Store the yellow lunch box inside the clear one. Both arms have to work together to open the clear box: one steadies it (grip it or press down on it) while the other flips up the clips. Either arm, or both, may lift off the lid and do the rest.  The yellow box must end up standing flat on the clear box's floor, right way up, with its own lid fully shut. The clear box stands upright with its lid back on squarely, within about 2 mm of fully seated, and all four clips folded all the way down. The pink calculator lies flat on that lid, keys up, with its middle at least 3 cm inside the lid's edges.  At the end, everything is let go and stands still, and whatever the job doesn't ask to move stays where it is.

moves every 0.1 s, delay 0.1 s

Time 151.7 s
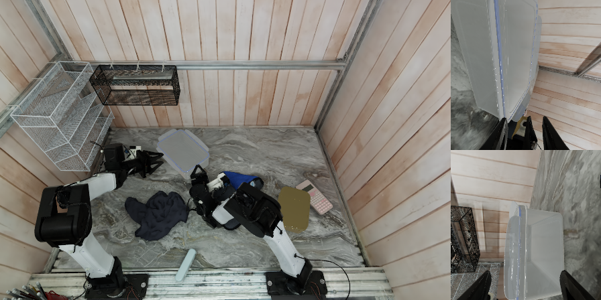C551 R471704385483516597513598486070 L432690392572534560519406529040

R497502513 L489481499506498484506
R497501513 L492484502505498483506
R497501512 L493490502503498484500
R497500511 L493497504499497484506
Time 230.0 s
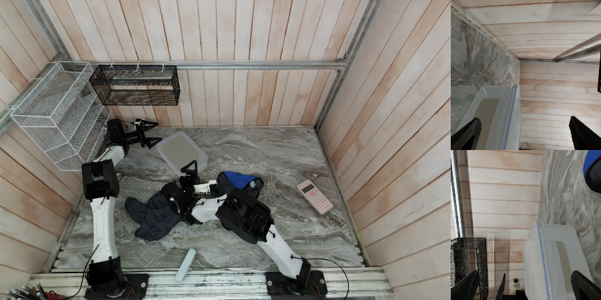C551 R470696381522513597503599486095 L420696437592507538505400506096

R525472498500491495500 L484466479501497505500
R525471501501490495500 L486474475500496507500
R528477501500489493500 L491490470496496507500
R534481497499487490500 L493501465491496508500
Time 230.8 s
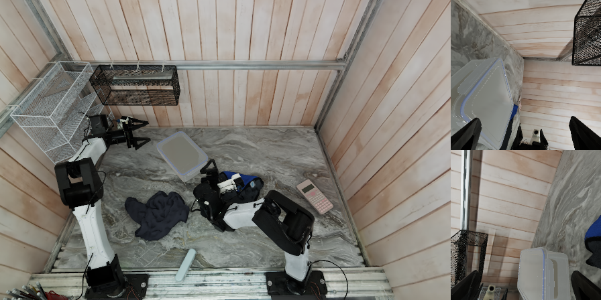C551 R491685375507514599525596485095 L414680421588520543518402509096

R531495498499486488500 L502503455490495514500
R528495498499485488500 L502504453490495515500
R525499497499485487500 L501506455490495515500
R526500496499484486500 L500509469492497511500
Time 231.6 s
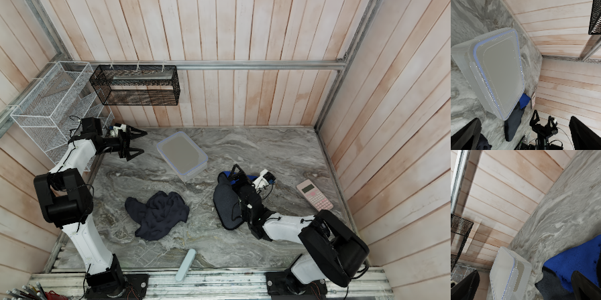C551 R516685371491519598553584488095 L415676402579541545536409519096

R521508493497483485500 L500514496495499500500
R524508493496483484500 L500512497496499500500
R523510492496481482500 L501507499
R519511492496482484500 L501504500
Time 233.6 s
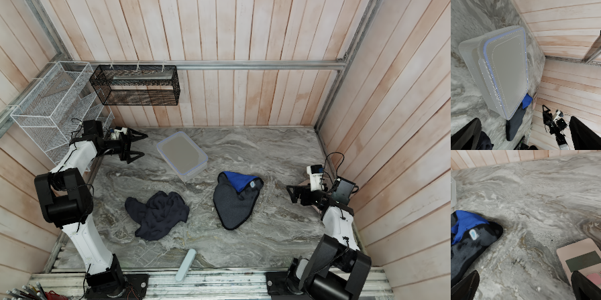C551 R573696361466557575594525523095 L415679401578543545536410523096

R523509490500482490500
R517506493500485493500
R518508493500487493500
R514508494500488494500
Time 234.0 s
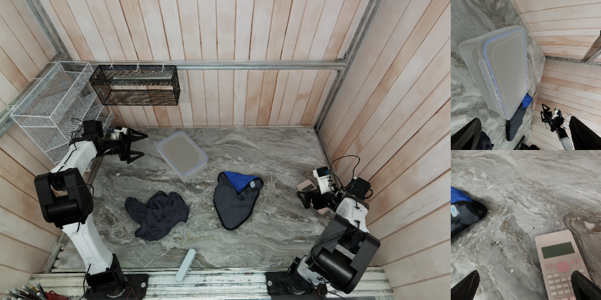C551 R582700359465564569593514534095 L415679401578543545536410523096

R517510495499489494500
R514508496499493496500
R512506496499493497500
R511506497499494498500
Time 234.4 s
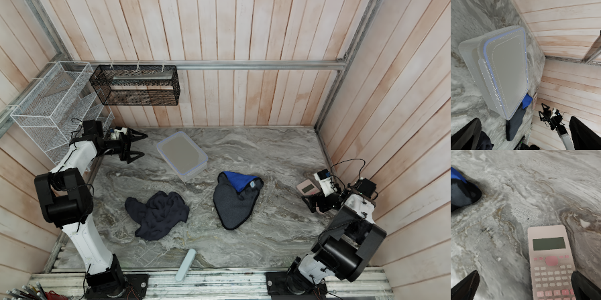C551 R586703357464567565590505544095 L415679401578543545536410523096

R512506498499495499500
R510505498499497499500
R508504497499497500500
R509503498499498500500
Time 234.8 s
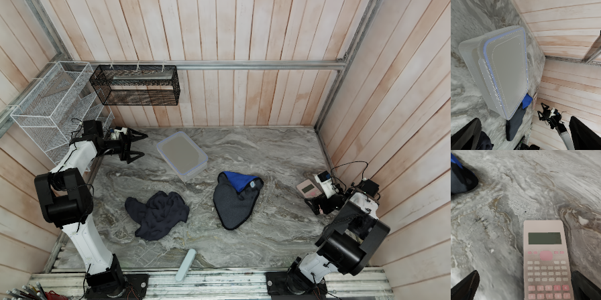C551 R589706357465570562587501549095 L415679401578543545536410523096

R510504498499498501500
R509504498499498501500
R506502499
R503500499499500503500
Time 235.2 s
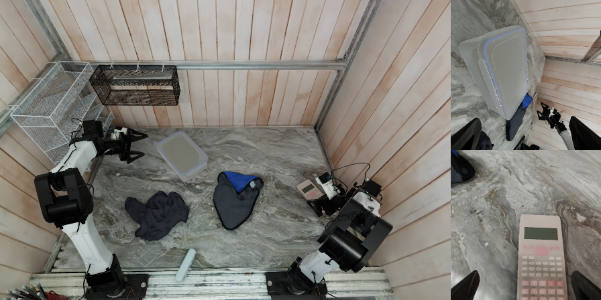C551 R592707356465571561586498552095 L415679401578543545536410523096

R502499500499501504500
R501499500499501505500
R501498500499501505500
R501498500499502505500
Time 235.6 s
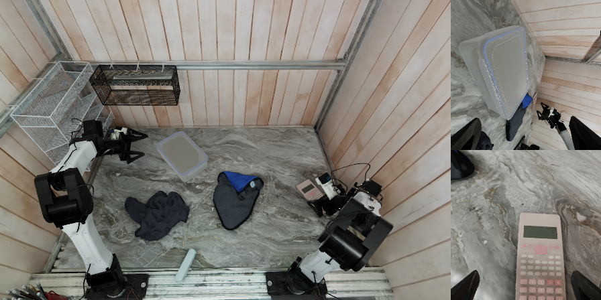C551 R592707356466572560585497552095 L415679401578543545536410523096

R501498500500502505500
R499499500500501504500
R498499501500500504500
R498498501
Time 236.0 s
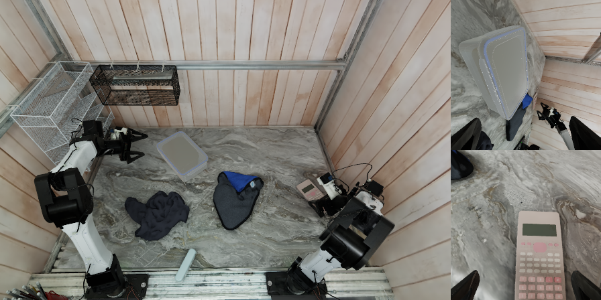C551 R593708356465572560586499552095 L415679401578543545536410523096

R498498501
R498498500
hold
hold
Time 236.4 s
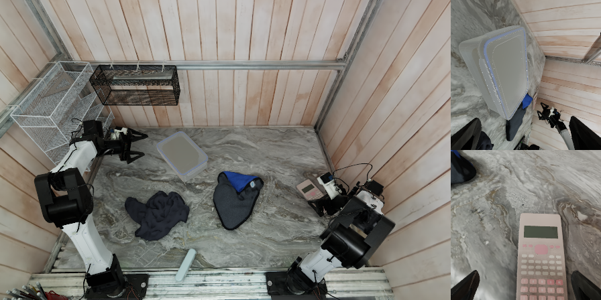C551 R593707356463571560586501552095 L415679401578543545536410523096

hold
hold
R500512506
R500521510500501500500
R500527512
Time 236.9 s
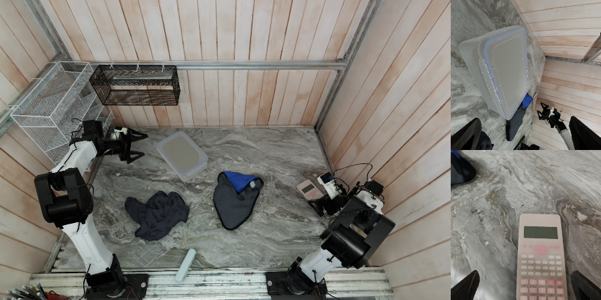C551 R593708357463571560586501551095 L415679401578543545536410523096

R501528511
R503523511501501498500
R505518510502501497500
R503514507
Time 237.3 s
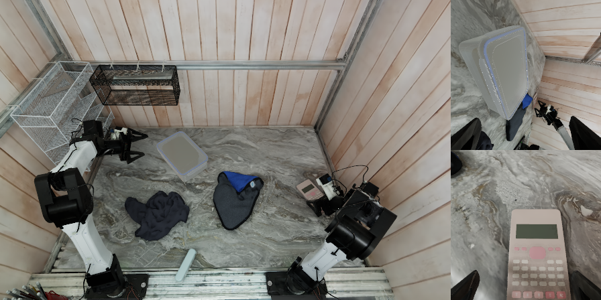C551 R594715359463571561587503549095 L415679401578543545536410523096

R502513506
R501513505
R500514505
R500514505
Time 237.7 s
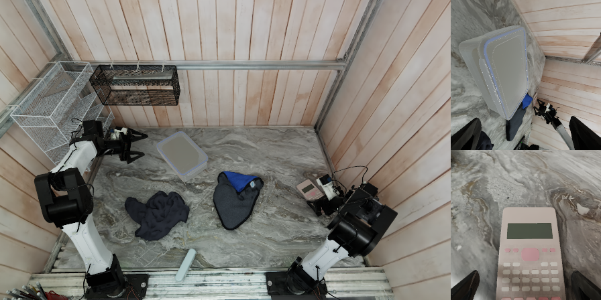C551 R596717361465570562587501549095 L415679401578543545536410523096

R500514505
R500512505
R499508504500499499460
R499506503500499499460
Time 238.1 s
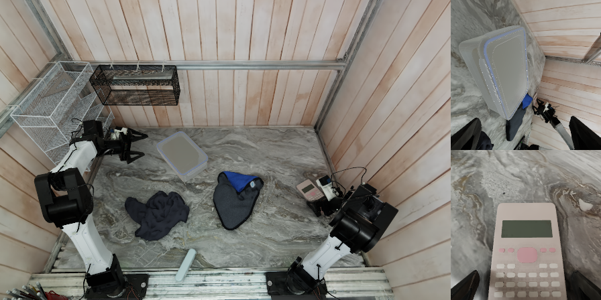C551 R597720361465570562588502548086 L415679401578543545536410523096

R498504503500499499460
R498504503500499498460
R498504503500499498460
R498504503500499498460
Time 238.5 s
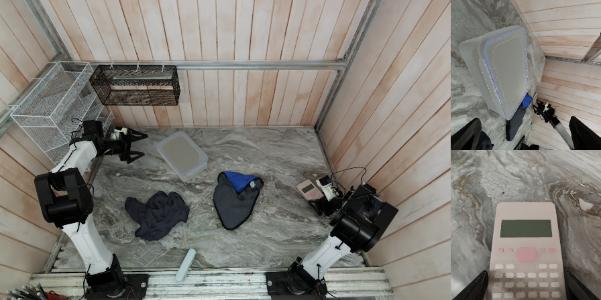C551 R597721361465570562588502548076 L415679401578543545536410523096

R498504502
R499504500
R499504499
R499504498
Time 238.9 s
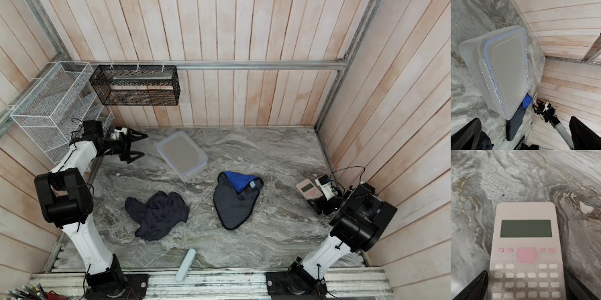C551 R596721362464570562587501549076 L415679401578543545536410523096

R499504498
R499504498
R499504498
R499504498
R499504498
R499504498
R499504498
R499504497
R499504497
R497488498
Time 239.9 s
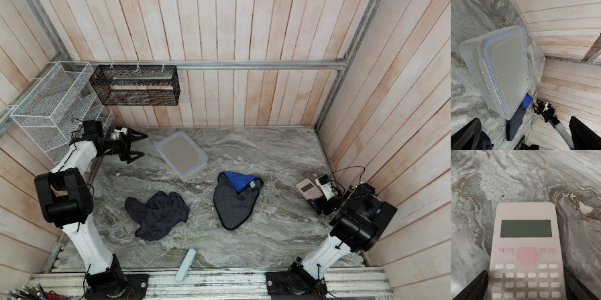C551 R596721362465570562587501549076 L415679401578543545536410523096

R494471499
R487458501
R482446504
R477441510
R472443512502501501490
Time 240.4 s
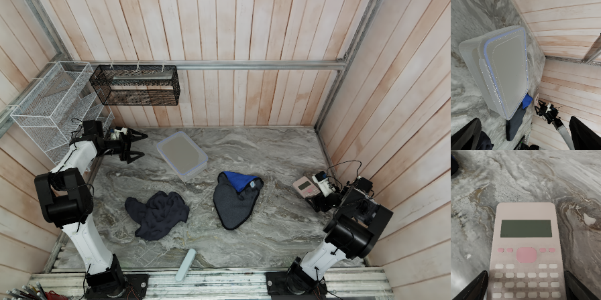C551 R591713363465572560586500551076 L415679401578543545536410523096

R468447513
R468448513500501502490
R481459509
R494470506502503501490
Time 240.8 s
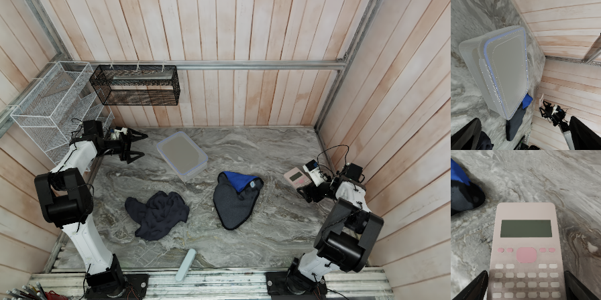C551 R579701367462572558584501554076 L415679401578543545536410523096

R503480501502504501490
R505483501502504500490
R505482502503503500490
R505482502504502499490
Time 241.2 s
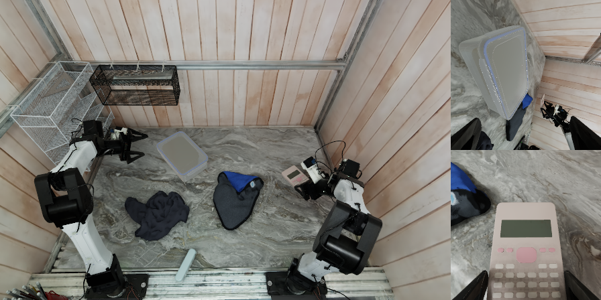C551 R578699367462573557585504552076 L415679401578543545536410523096

R504482503504501499490
R503485504504501499490
R502492502
R501498500
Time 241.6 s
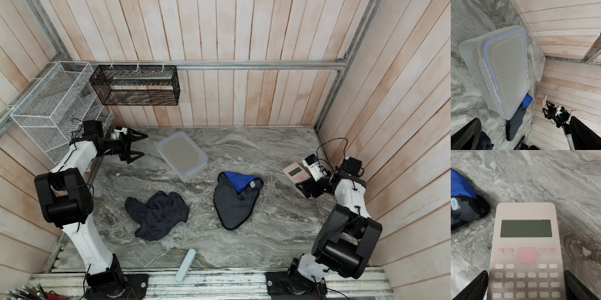C551 R578695367464572559586501551076 L415679401578543545536410523096

hold
hold
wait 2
R485497505
R471494509501498500490
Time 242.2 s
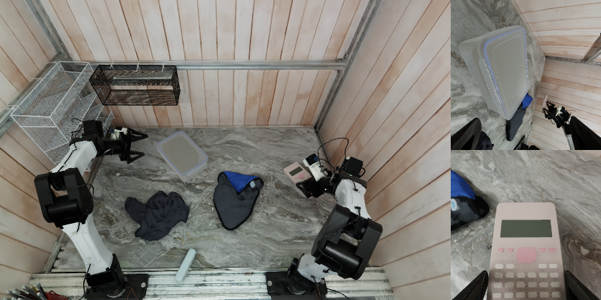C551 R579695367464572560586501550076 L415679401578543545536410523096

R460491513
R469495510
R475495510
R476494512499503498490
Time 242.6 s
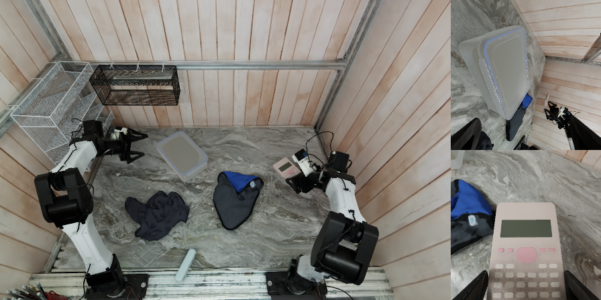C551 R567691371460570560584502554076 L415679401578543545536410523096

R470489516500502498490
R474488515502501497490
R476487518503502497490
R474487520503503497490
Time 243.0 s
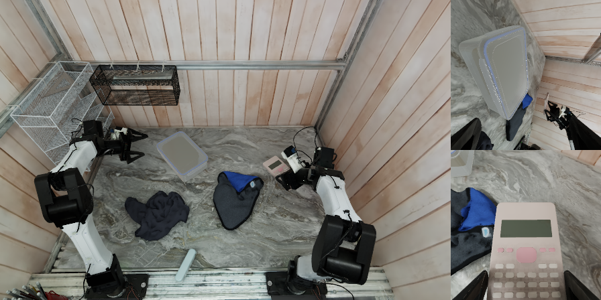C551 R557689373458571557583504556076 L415679401578543545536410523096

R465488522502502497490
R476490519502503497490
R478493520502504497490
R476496521502504497490
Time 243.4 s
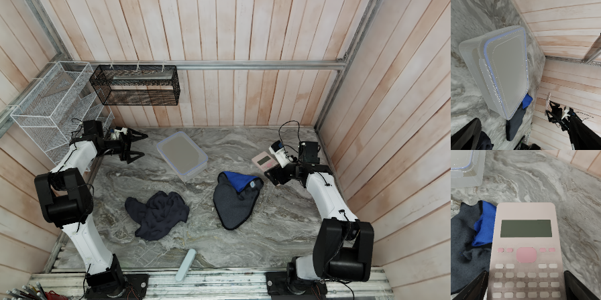C551 R546686376457571556582504557076 L415679401578543545536410523096

R466496523502503497490
R473497520502502497490
R475497522503503497490
R474498524503504497490
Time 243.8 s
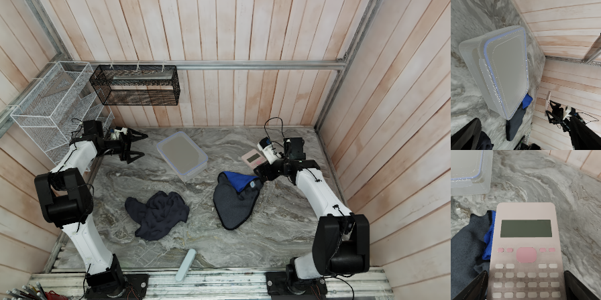C551 R535685379457572555581504558076 L415679401578543545536410523096

R464498525503503497490
R471498522504503498490
R473499522504503498490
R472500524504504498490
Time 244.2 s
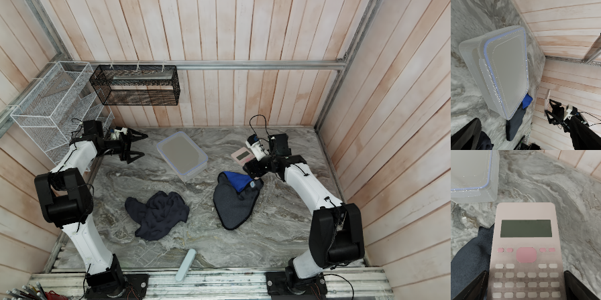C551 R525685382456572553580505559076 L415679401578543545536410523096

R462500527505503497490
R469499522505502498490
R470499522505503498490
R470499524505504498490
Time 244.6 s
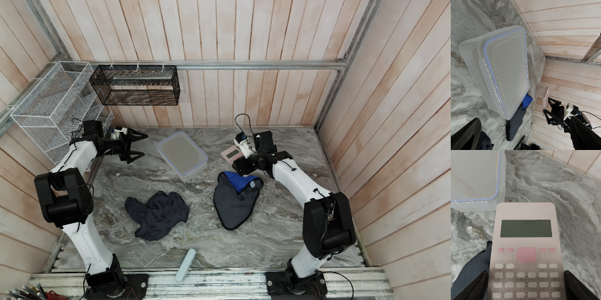C551 R514686385456573552580505560076 L415679401578543545536410523096

R461499527505503498490
R467500522505502498490
R468502520504503498490
R468503520504503498490
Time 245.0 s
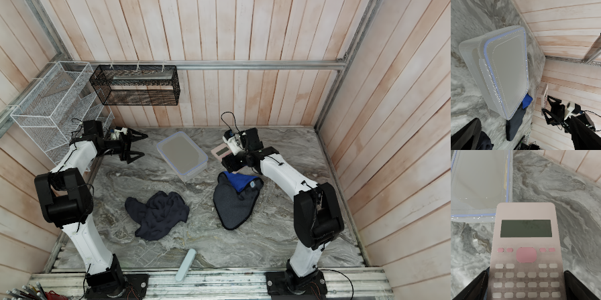C551 R503686389456573552579504561076 L415679401578543545536410523096

R460504522503502497490
R456506521503502497490
R456506521502502497490
R458507520502502497490
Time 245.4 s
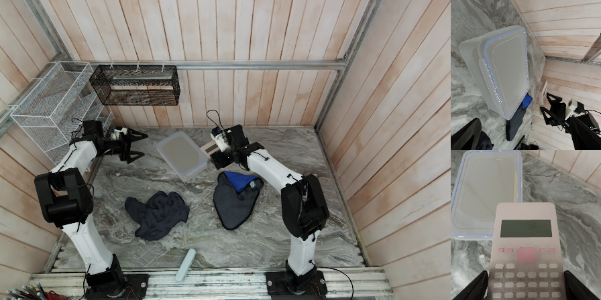C551 R491687394455573552578504563076 L415679401578543545536410523096

R472507516502503497490
R472508515502503497490
R469509515502503497490
R459508519503502497490
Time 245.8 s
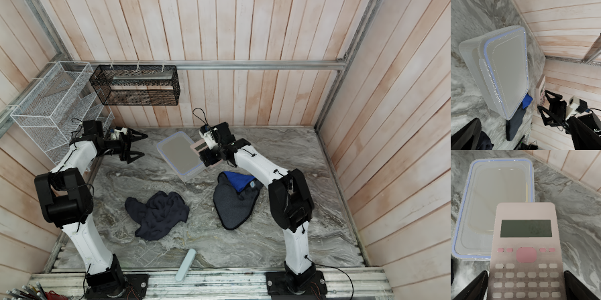C551 R480687397454573551577504563076 L415679401578543545536410523096

R468509514503502497490
R468510512502502496490
R468511514501502496490
R461509519502502497490
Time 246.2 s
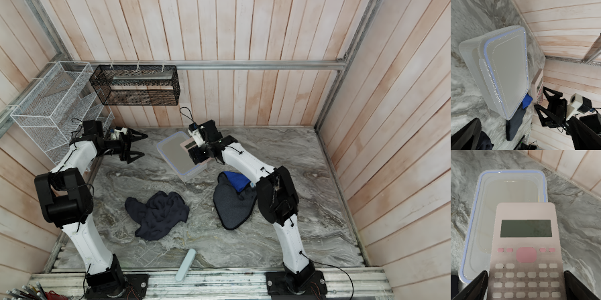C551 R469687401454573551576504564076 L415679401578543545536410523096

R459517517502502496490
R464524513501502496490
R476525509500502495490
R486528510501503496490
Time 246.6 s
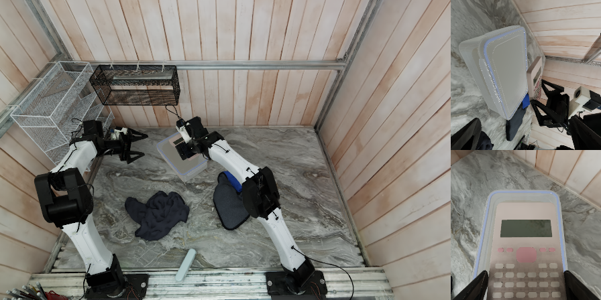C551 R456689406452571551575504566076 L415679401578543545536410523096

R491526512503504497490
R492521512504504498490
R491520513505503499490
R491517513506503499490
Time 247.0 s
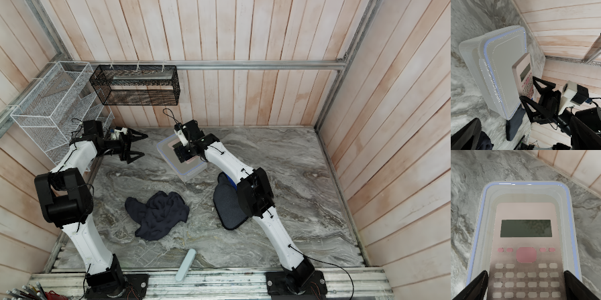C551 R454695407454574549576504565076 L415679401578543545536410523096

R490514513506503500490
R491514513506503499490
R491516512505502499490
R492513511505502499490
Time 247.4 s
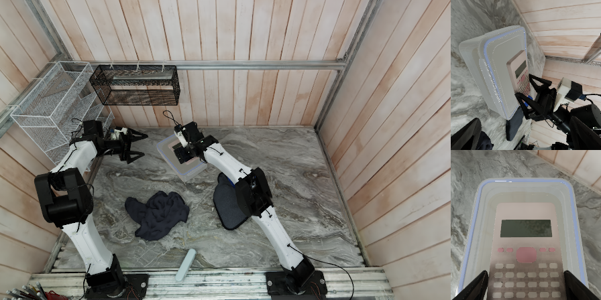C551 R453698408454573550576504565076 L415679401578543545536410523096

R495508507505502499490
R497505504504502498490
R497505504504502498490
R497505504504502498490
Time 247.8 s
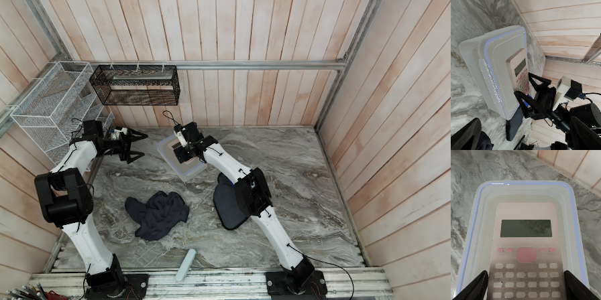C551 R452698409453573550576504565076 L415679401578543545536410523096

R497505504504502498490
R497505504504502498490
R497505504504502498490
R497505504504502498490
R497505504503502498490
R497505502502501498490
R498506502
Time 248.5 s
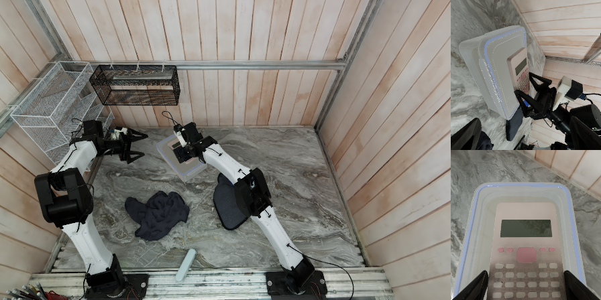C551 R452698409455572553577501564076 L415679401578543545536410523096

R499505502
R500503502
R501503501
R501503500
